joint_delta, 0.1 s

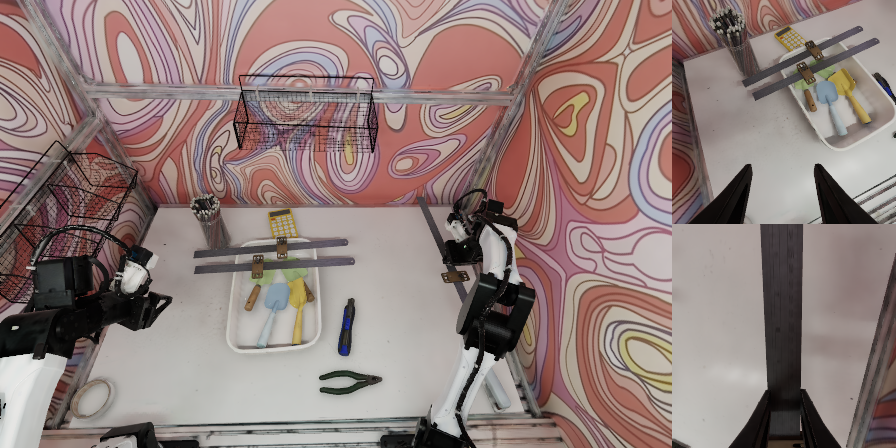R joints -23 125 111 -65 -15 -28, 451 -444 117, 28 17 -94, 14 -98 -14, 27. L joints 8 58 67 -61 20 24, 265 282 271, 62 -26 -74, -39 -92 -1, 59. Camera -77 -74 910, 64 -4 -76, -3 -100 3

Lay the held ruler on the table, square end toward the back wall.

R497559519536519585473 L505517501467486509501
